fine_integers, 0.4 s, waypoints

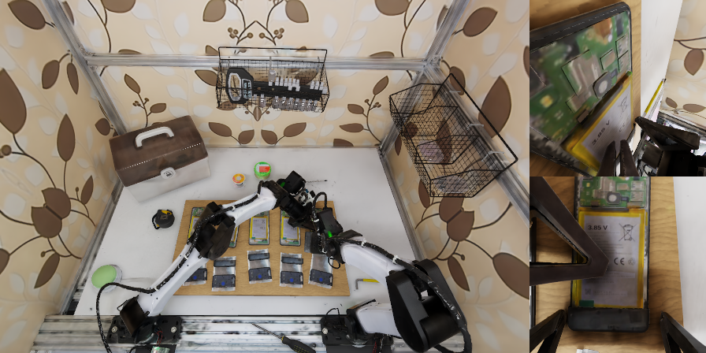R 261 -237 29, 44 -5 -90, -9 -100 1, 87. L 317 -222 33, -38 -75 -54, -15 -53 83, 2. Camera -123 -33 894, 61 0 -79, 0 -100 1
26138,-23671,2894,30266,-1331,6982,8746,31736,-22213,3311,21300,-3878,-3331,229

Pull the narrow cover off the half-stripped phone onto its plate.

26586,-23565,3226,30205,-1381,7366,8786,31520,-21383,527,22194,-3605,-3377,280
